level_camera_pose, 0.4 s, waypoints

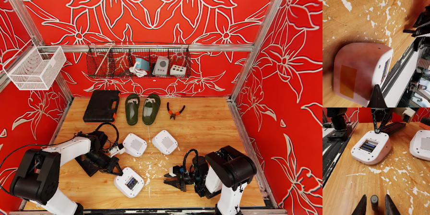R 28 834 283, -95 30 6, 6 0 100, 25. L -192 806 301, 66 70 -27, 65 -71 -25, 0. Camera 873, 0 75 67, 100 0 0
R507708321405530506506500600025 L452702325566570473565429475000

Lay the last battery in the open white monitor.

R507709321405531506506501600027 L451704325563573472568431474000
